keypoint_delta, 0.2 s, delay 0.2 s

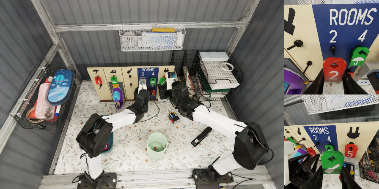R 102 621 546, -37 29 88, 93 19 33, 35. L -9 677 585, -1 18 98, 100 2 1, 36. Camera 900, -1 79 61, 100 2 0

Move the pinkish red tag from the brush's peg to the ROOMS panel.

R500500500532507511468493488 L499499505465498500536500500
